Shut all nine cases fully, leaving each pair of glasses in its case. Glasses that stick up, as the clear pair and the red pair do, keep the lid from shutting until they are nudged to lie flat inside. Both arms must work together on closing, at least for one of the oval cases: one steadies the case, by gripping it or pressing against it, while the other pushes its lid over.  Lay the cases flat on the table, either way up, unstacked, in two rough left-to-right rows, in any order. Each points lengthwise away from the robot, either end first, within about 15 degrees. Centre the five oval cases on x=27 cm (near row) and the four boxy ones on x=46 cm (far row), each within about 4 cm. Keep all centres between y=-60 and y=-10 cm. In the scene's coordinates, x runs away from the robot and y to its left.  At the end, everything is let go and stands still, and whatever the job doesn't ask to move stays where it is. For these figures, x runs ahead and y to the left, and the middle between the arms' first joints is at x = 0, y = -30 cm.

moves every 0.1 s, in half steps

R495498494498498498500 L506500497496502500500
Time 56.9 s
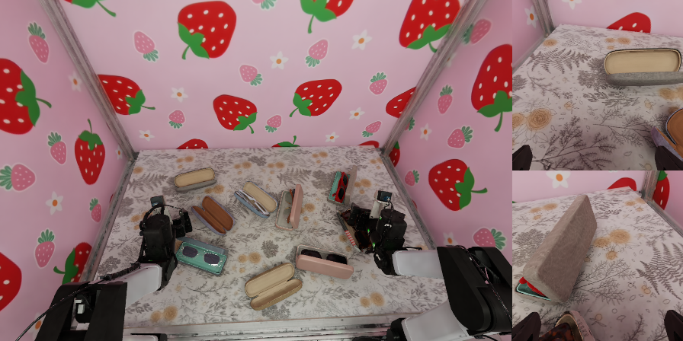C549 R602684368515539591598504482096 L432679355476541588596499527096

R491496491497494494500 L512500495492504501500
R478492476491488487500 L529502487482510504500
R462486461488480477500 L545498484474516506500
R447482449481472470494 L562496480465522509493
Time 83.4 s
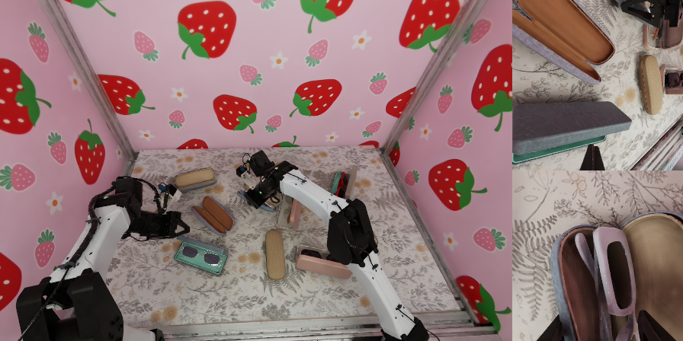C549 R502694381471592528566497575050 L454669335561575525579442481000

R499500490494498503474
R499500492494498503483
R499502486492498501490
R502508478490498499500
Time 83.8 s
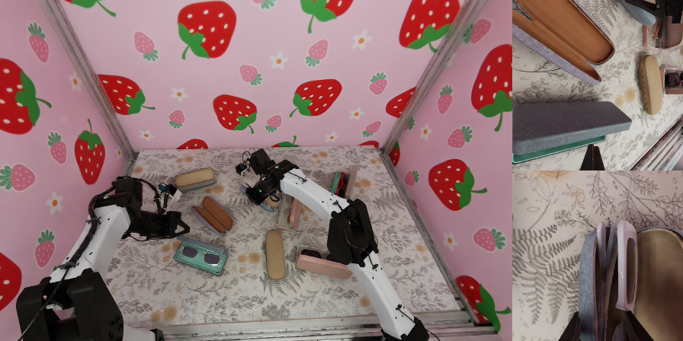C549 R501692382470590530566497575033 L454669335561575525579442481000

R497504472490498499510
R491500469490498499511
R482496459490498501528
R472488456494498503521
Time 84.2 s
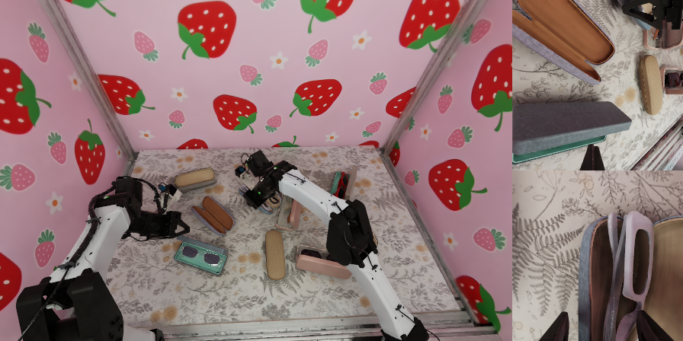C549 R501693379472592527566498575058 L454669335561575525579442481000

R464480453496498502528
R463476449498498502518
R470472457498498504509
R477466464
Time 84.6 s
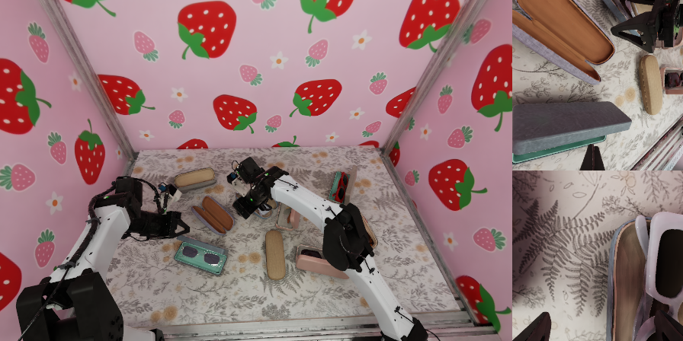C549 R495694372472593525565499576080 L454669335561575525579442481000

R484458473
R488452481
R488450483
R488448483
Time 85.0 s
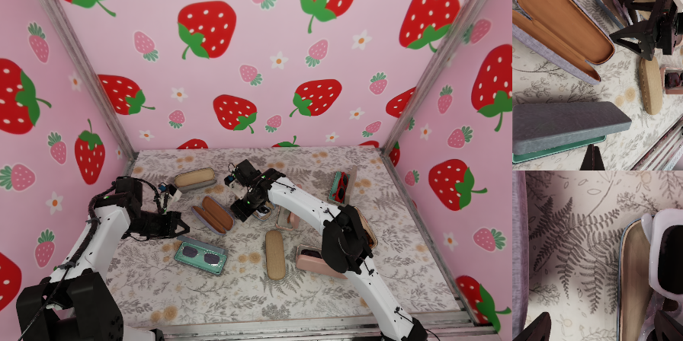C549 R493694369473593524565500576080 L454669335561575525579442481000

R486442483505500506500
R485432485505500506500
R485432491505500508500
R489438495505500508500
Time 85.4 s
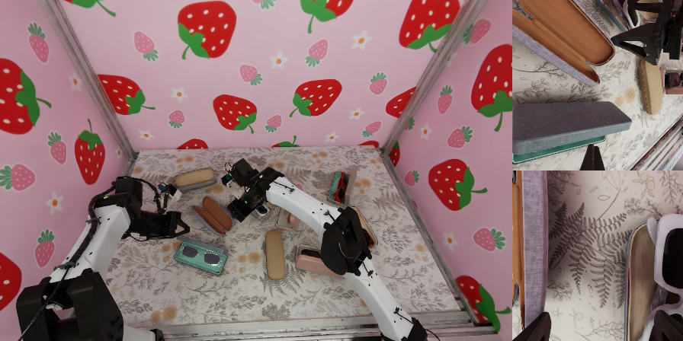C549 R491690368473593525566500575080 L454669335561575525579442481000

R497460494503500506500
R499466494
R498466496503498506500
R497466494503498506500
